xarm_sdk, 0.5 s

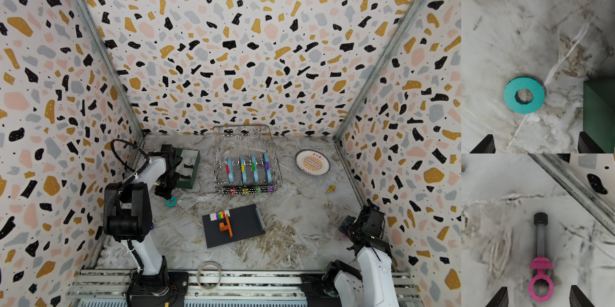R 182 -428 78, 47 -40 -79, -66 -75 -1, 50. L 334 325 79, 5 10 -99, 98 -20 3, 66. Camera -110 67 870, 64 -1 -77, 1 -100 2
right.set_servo_cartesian([181.8, -427.6, 78.5, -179.6, -38.0, -41.4])
right.set_gripper_position(457)
left.set_servo_cartesian([334.2, 324.6, 78.8, 178.3, -6.5, 78.9])
left.set_gripper_position(604)

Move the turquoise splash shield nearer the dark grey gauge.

right.set_servo_cartesian([182.0, -427.7, 78.6, -179.6, -38.0, -41.5])
right.set_gripper_position(446)
left.set_servo_cartesian([328.8, 325.9, 72.2, 179.5, -5.7, 79.2])
left.set_gripper_position(613)
